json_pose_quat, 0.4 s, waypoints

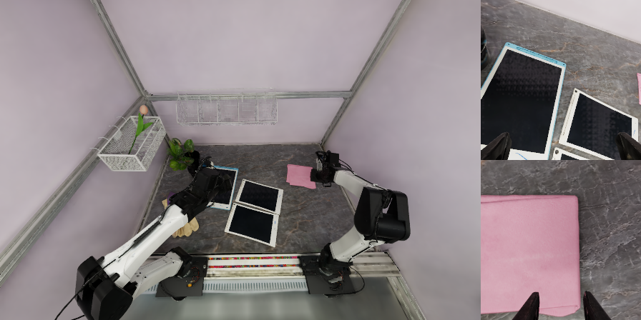R 412 -379 71, 49 -11 -86, -19 -98 2, 40. L 312 151 203, 75 -22 -62, 2 -94 34, 90. Camera -46 59 793, 63 0 -77, -1 -100 0
{"right": {"position": [0.412, -0.379, 0.071], "rotation": [0.034, 0.961, -0.092, 0.260], "gripper": 0.040}, "left": {"position": [0.312, 0.151, 0.203], "rotation": [0.156, 0.897, 0.079, 0.405], "gripper": 0.090}}

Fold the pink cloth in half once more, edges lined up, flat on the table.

{"right": {"position": [0.422, -0.398, 0.034], "rotation": [0.026, 0.964, -0.096, 0.246]}}
